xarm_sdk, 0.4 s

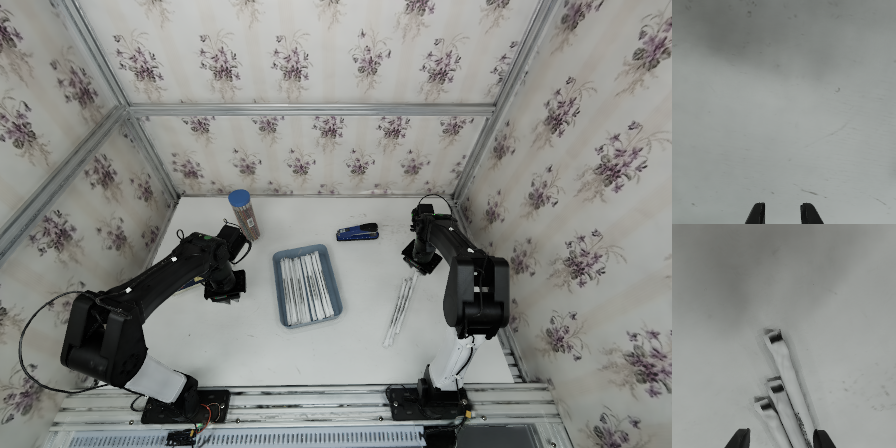R 357 -326 68, 9 -8 -99, -71 -71 0, 29. L 247 221 92, -1 0 -100, 21 -98 0, 16. Camera -128 -52 861, 64 -2 -76, -2 -100 1
right.set_servo_cartesian([356.9, -326.1, 68.0, -179.8, -7.1, -45.2])
right.set_gripper_position(278)
left.set_servo_cartesian([246.8, 221.0, 92.3, -179.8, 0.7, 12.2])
left.set_gripper_position(149)

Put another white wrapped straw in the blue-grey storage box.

right.set_servo_cartesian([356.8, -330.0, 64.0, -180.7, -7.6, -46.0])
right.set_gripper_position(281)
left.set_servo_cartesian([246.9, 220.9, 92.4, -179.7, 0.7, 12.3])
left.set_gripper_position(157)
